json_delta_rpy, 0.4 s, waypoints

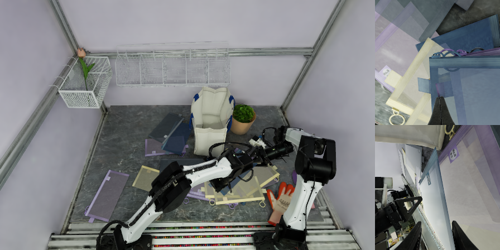R 320 -238 83, -12 83 -55, 3 -55 -84, 41. L 231 -79 51, 13 10 -99, 57 -82 0, 0. Camera -109 70 900, 63 -2 -78, -2 -100 0

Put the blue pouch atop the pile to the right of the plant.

{"right": {"position": {"x": 6.3, "y": 5.8, "z": 11.1}, "rotation": {"roll": 1.0, "pitch": -1.0, "yaw": -1.0}, "grip": 0.22}, "left": {"position": {"x": 0.2, "y": 0.1, "z": 0.1}, "rotation": {"roll": 0.0, "pitch": -0.1, "yaw": 0.0}}}
